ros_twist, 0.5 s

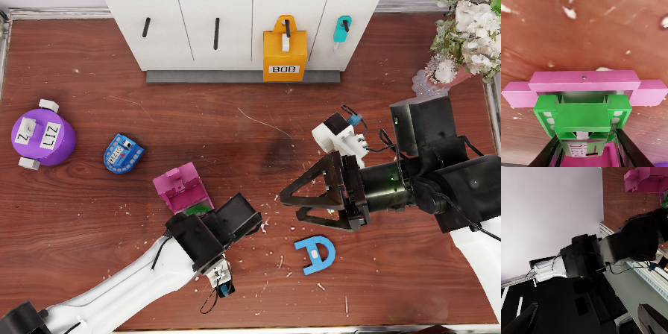R 242 -68 313, -13 95 -30, -14 -31 -94, 90. L 236 92 44, 25 12 -96, -41 91 1, 46. Camera 159 2 859, 24 -1 -97, -2 -100 1

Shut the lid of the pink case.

right_twist: {linear: {x: 0.000, y: 0.000, z: 0.000}, angular: {x: 0.00, y: 0.00, z: 0.00}}
right_gripper: {position: 0.090}
left_twist: {linear: {x: -0.020, y: -0.007, z: 0.089}, angular: {x: -0.02, y: 0.00, z: 0.06}}
left_gripper: {position: 0.046}
